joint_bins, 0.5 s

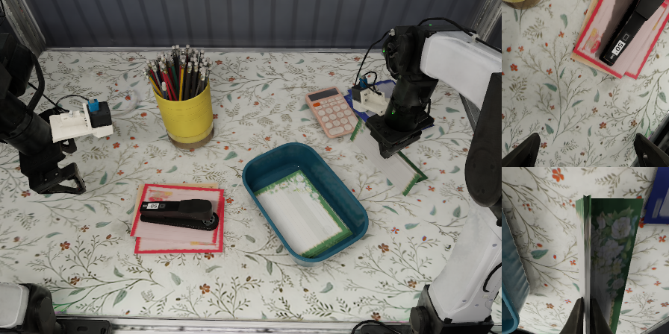R joints 3 105 82 -66 1 -27, 336 -283 99, -1 0 -100, 51 -86 0, 6. L joints 3 80 68 -72 14 68, 251 278 159, 10 -23 -97, -91 -42 0, 88. Camera -129 -41 704, 57 3 -82, 2 -100 -2

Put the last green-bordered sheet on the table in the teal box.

144 116 134 109 128 144 0 128 128 128 128 128 128 255
